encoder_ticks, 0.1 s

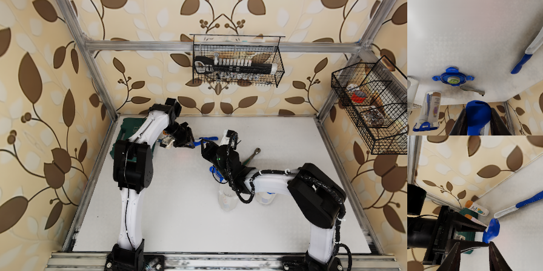R joints 47 112 63 35 20 59, 411 63 182, 87 45 -21, 12 -59 -80, 32. L joints -12 128 114 -65 30 -107, 452 122 125, 7 -54 -84, 100 4 6, 27. Camera -134 67 885, 64 1 -77, 1 -100 0
2584,3317,2763,2443,2273,2716,32,1910,3508,3351,1312,2393,827,27

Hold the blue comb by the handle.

2583,3317,2762,2445,2272,2715,33,1913,3470,3350,1294,2421,829,16
